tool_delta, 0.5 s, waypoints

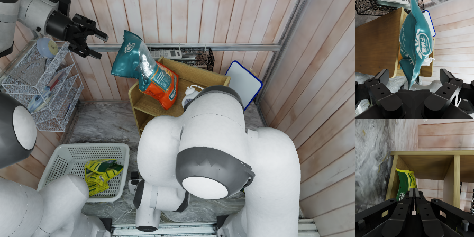R -107 797 429, -2 25 97, -1 -97 25, 1. L -252 349 588, 84 55 0, 54 -83 -17, 85. Camera 890, 0 78 63, 100 0 0

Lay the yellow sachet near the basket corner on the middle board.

R436481449519489502511 L500500500
